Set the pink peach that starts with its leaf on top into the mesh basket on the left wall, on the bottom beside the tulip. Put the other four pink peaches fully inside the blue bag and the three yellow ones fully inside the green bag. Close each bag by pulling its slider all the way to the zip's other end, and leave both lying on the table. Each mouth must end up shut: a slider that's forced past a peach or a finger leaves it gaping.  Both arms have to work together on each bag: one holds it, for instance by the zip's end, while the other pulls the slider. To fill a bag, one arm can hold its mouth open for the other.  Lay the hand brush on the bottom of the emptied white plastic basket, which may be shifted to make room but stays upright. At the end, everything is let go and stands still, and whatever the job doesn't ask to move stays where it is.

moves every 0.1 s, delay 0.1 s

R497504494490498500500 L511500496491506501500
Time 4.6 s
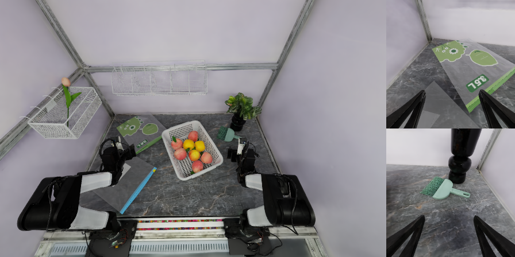C550 R567678362508539592600493494091 L400675361478541588597501524091

R495507488481497500500 L523500491482513503500
R493496490480496499500 L530486495481517504500
R492484494482495498500 L534474500483520506500
R491485493482494498500 L533475499483520507500
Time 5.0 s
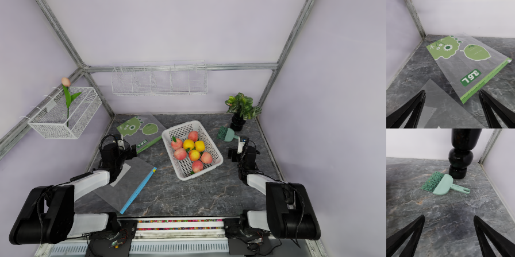C550 R567675360508550586600492496091 L406669361487551585599506512091

R489488491481493498500 L533478496482520507500
R489488489481493498500 L532478495483520507500
R489486489481493498500 L532475495484520507500
R488483489482492498500 L531476496486519507500
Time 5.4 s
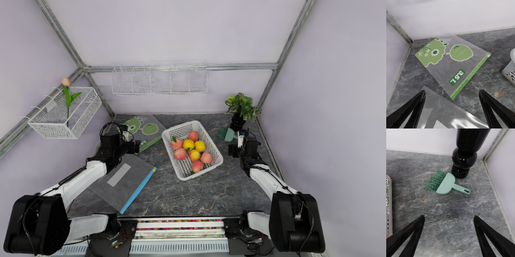C550 R565669360505563578600490501091 L415660362499562579599512492091

R488482489482492498500 L531478496486519507500
R486485487481492498500 L529486497486518507500
R484489487479492497500 L528492497486517507500
R481495486477491497494 L527496496487516506500
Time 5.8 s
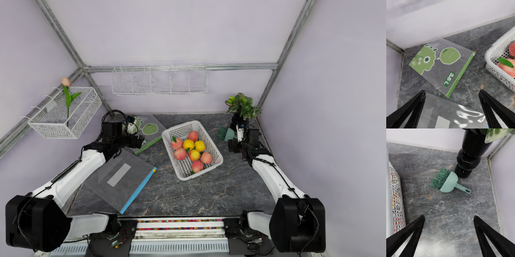C550 R562661360502572569599489509091 L424651364508569572595516474091

R481498484475492497494 L526496497488516506500
R480499483474492496492 L525498497489515506500
R479499482474492496495 L525501498489515505500
R478500481472491496492 L524504496489514505500
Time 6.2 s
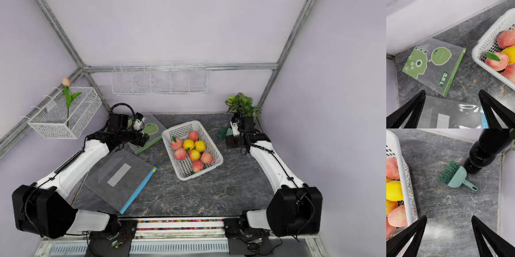C550 R555657360498585553598490519081 L432650364513576563590518460091

R478502479471491495494 L524504497490514505500
R476502478470491495490 L524503497490514505500
R475503476469491494493 L524502497490514504500
R475503474468491494490 L524502497490514504500
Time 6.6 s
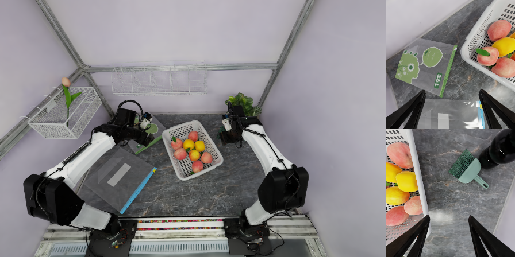C550 R546656359496595531595494530070 L439651365517582554583518447091

R476502473468492494493 L523503496490513504500
R475502482472492495490 L524504495489514504500
R473501493477492495493 L524504495489514504500
R482501492483495497500 L523504495489514504500
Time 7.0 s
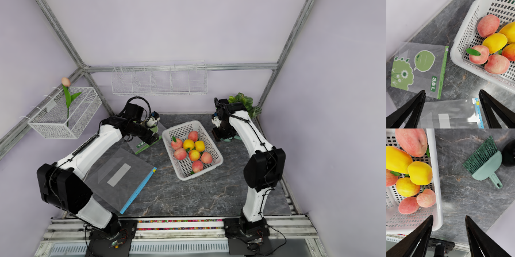C550 R536656361498599511592497540057 L446651366520587545576516437091

R493501485487497497500 L523505494489514505500
R502500478489499498500 L523505493488514505500
R503498483493499498500 L523505492488514505500
R502498488495500499500 L521506491487513505500
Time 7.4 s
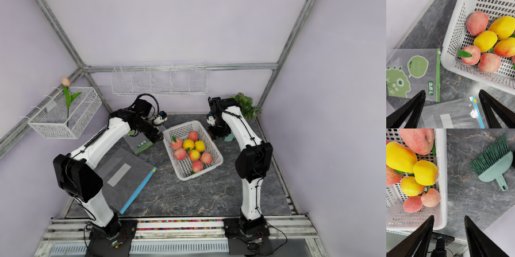C550 R534657360500600503591498542057 L453651367520591536567514427091

R501497490496500499500 L520506489487513505500
R501497491496500499500 L520506488486513505500
R500498494 L520507487486514505500
R499500496 L520507489487514505500
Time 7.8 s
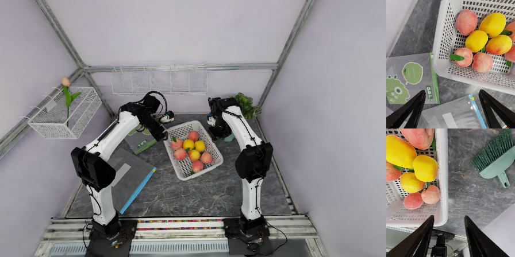C550 R534656359501600501591499542057 L460651368520595526557510419091

R500502496 L519508489487513504500
R500502497 L519509494490512503500
R500502497 L519511497492511502500
R500502498 L517514499495509502500
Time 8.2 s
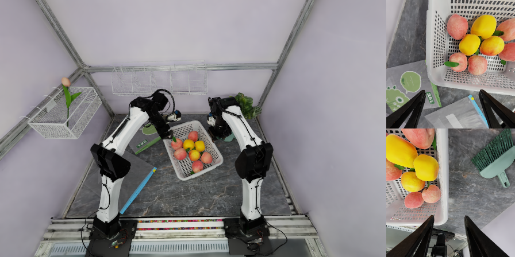C550 R534656358501600501591499542057 L467652371520596520548508413091

R500502498 L516517500496507501500
R500502498 L512521496495505501500
R501501498 L509523497496504500500
R501499497 L506526494495503501495
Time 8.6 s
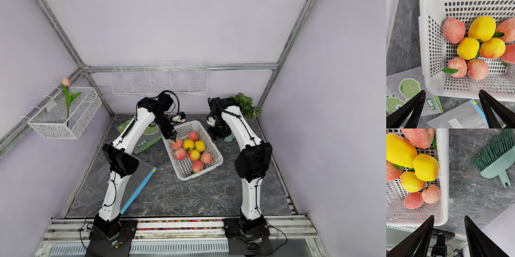C550 R534656358501600500591499542057 L471658371519597516544506411091

R501499497 L505525492495503501495
R501499497 L506506495
R501499497 L506494497502502497500
R501499497 L505486499503502497500
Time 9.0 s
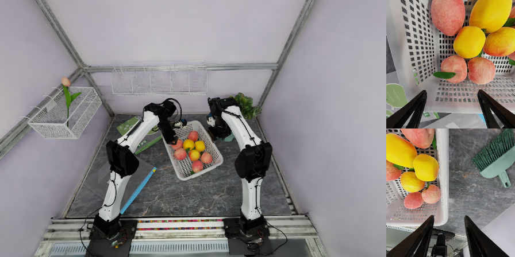C550 R534656358501600500591499542057 L471668370516598509544501410087

R501499497 L504485498503502497500
R501499497 L504485497502502497500
R501499497 L504486497502502497500
R501499497 L503487497502502498500
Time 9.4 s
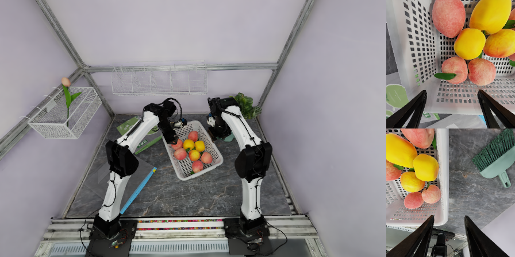C550 R534656358501600500591499542057 L471666370517598511543502410087

R501499497 L502491497
R501499497 L501496498
R501499497
R501499497 L500502499
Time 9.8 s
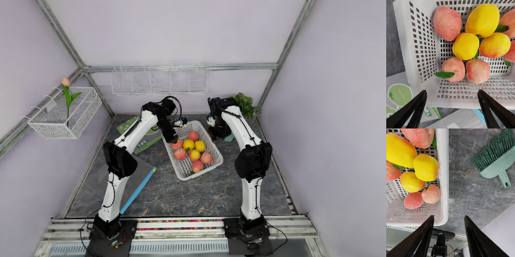C550 R534656358501600500591499542057 L472663370519597512542503409087

R501499497 L500502499
R501500497 L499502499
R501499497 L499502499
R501499498 L500502499
R501499497 L500502500
R501500497 L500502500
R500499497 L500502500
R501500498 L500503500
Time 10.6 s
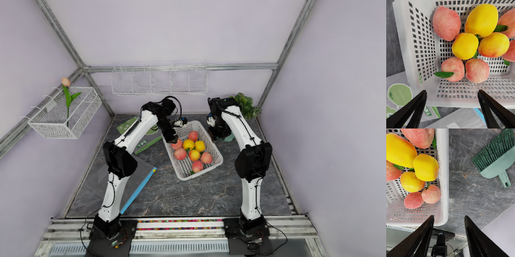C550 R534656358501600500591499542057 L472663369519597512542503409087

R501499497 L500503500
R497512500502500501500 L504519505501499499500
R493525503504500502500 L508534511503499498500
R492534505505500502500 L510544511503499498500
R487534521512500504500 L512539513505499497500
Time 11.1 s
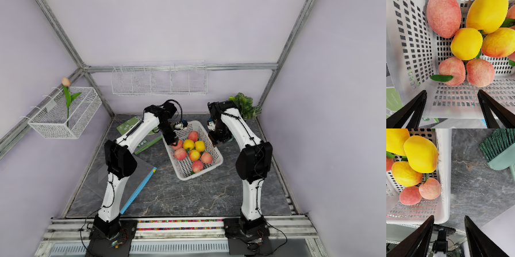C550 R536663350505599487591501542057 L472674369517598508541500409087

R487533530516500505500 L512532512505499497500
R488533531516500505500 L510532509503499498500
R488521533517500506500 L507522507502499499500
R487510537519500506500 L504516506
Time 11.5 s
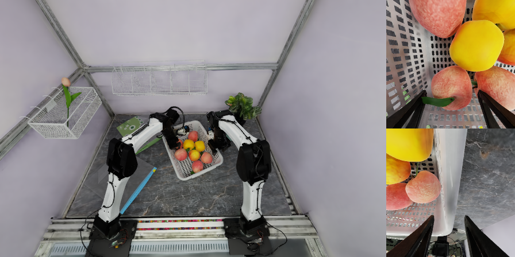C550 R536674346507598483591501542057 L475682370519598511540502409087

R486503539520500507495 L502513504500498500495
R487501537519500506495 L500513503500498500495
R488501535518500506491 L500514502499498500491
R488500534517500506491 L499514501499498500491
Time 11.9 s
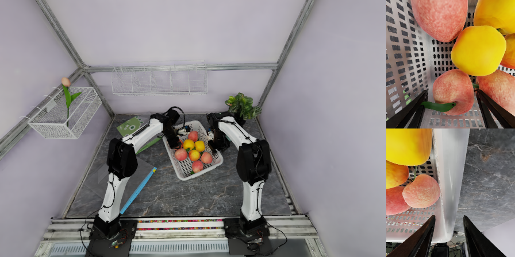C550 R536674348506599486591501542050 L475682371519597512541503409079

R489500532516500505491 L499511501499498501491
R490501530515500505491 L499509500499499501491
R491502526513500504491 L499505500499499500491
R493502523510500503491 L499502500500500500491
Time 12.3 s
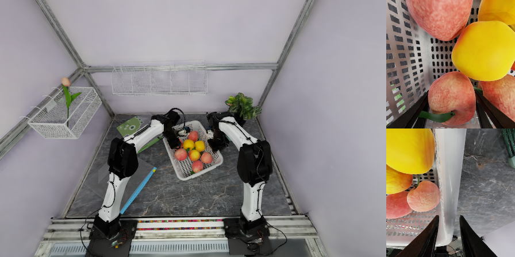C550 R534674351503600492591500542036 L475685371519597512542503409068

R494501520508500503491 L499501500500500500491
R495500516507500502491 L499500500500500500491
R497500512505500501491 L499500500500500500491
R498500508503500500491 L499500500500500500495
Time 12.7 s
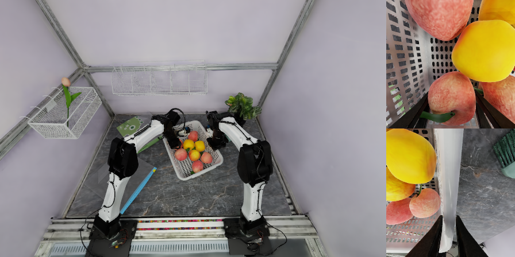C550 R533675354501600498590500543023 L475685371519597512542503409065

R500500506502500500491 L499500499500500500495
R501500504501500500491 L500499499500500500495
R501500504501500499495 L500499499499500500506
R502500503501500499495
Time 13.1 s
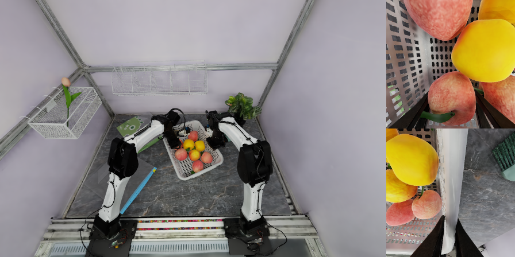C550 R532675355500600498590501543019 L475685371519597512542503409065

R502500502501500499495
R502500502501500499506
R502500502
R502500502
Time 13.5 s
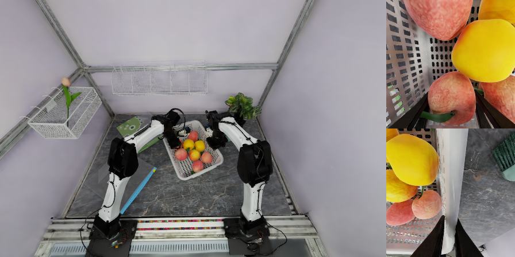C550 R532675355500600498590501543019 L475685371519597512542503409065

R501500502
R501500502
R501500502
R502500502
R501500502
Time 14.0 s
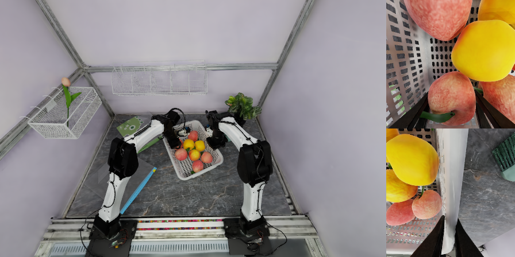C550 R532675355500600499590501543019 L475685371519597512542503409066

R501500502
R501500502
R501501501
R501501501
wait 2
L491478487497500502500
L481456474494500504500
L479434475497500503500
L481414480502500500500
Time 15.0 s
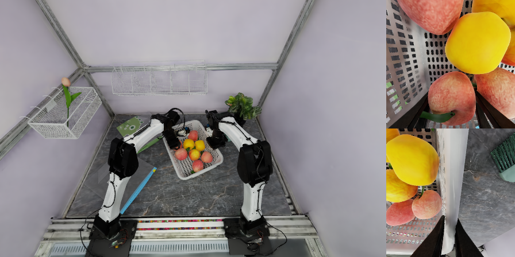C550 R532674355500600499590500543019 L474681367517598506542498409066

L478404489510496498500
L474405495515493497500
R507497498 L463417494517483496500
R512493496 L455426493519475496500
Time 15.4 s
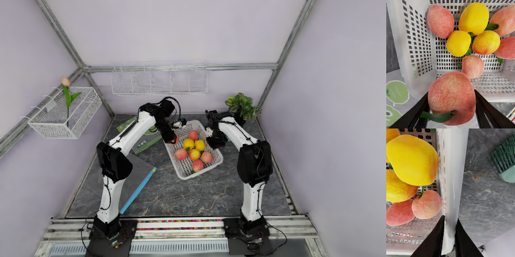C550 R532674355500600500590500543019 L469655365521596516546505411066

R521493494499501500500 L448435490519468495500
R530492491499502500500 L447437493522464494500
R536493487499502500500 L448439497524461493500
R536493482498501500500 L448441498525460493500
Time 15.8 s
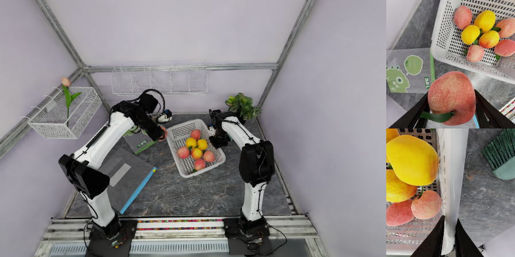C550 R539674356500600501592499538019 L454639358516592535571514431066

R534494481498500500500 L448442499526459493500
R532495481 L446442498527458493500
R531496482498498501500 L445441497527458493500
R530497483499498501500 L443440496527457493500
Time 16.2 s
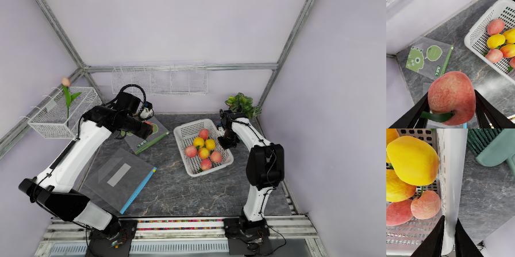C550 R550673354501600502594498534019 L441624355505583556592519465066

R519501483498497501500 L443440495527457493500
R509505483497496501500 L442441493527457493500
R501504486497495501500 L443439492528457492500
R500503487497494501500 L443434492529458491500
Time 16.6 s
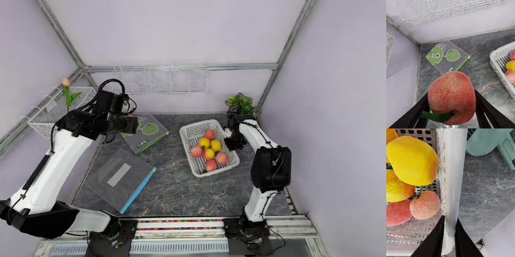C550 R556674353501600502595498531019 L427612353485571569599516505066

R499502487496494501500 L440432494531459490500
R499502487496494501500 L436435494530460490500
R499502487496494501500 L428444497528460491500
R499502487496494501500 L423449500528461492500
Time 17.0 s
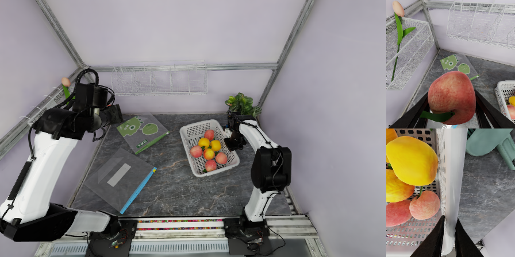C550 R556674353501600503595498531019 L411596353464557574590501543066

R499501488496495501500 L418458505525462493500
R498500489496496501500 L417465509523463494500
R498500490496497501500 L443472507518474496500
R498501491497499501500 L469477502514485499500
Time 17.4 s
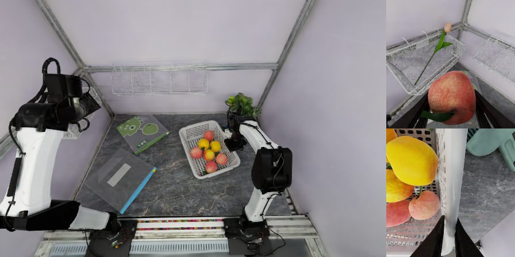C550 R556674352501600502594498535019 L386590357442550565568486572066

R498501492497500501500 L489479497511493501500
R498501494 L494478495510495502500
R498501496 L494479495509496502500
R498501496 L494479495509496503500
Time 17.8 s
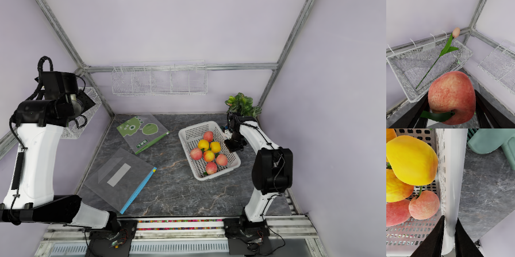C550 R556674351501600502593498536019 L384589357441549564566483573066

R498501496 L495482495508496503500
R498501497 L497485494506497502500
R498501497 L497491494504498501500
R498500497 L499498497
